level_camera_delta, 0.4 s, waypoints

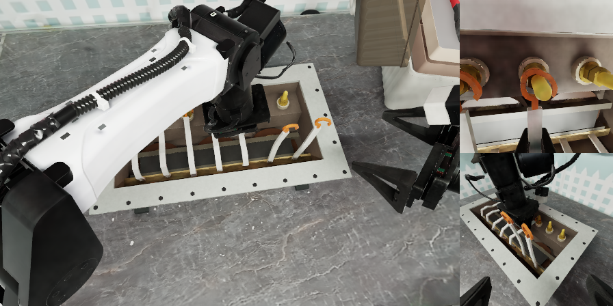R 204 357 185, -75 35 56, 60 1 80, 93. L 23 480 273, 13 98 12, 98 -15 16, 10. Camera 565, 1 91 42, 100 -1 0

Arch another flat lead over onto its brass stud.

R501501500500500500500 L498494504500500498528
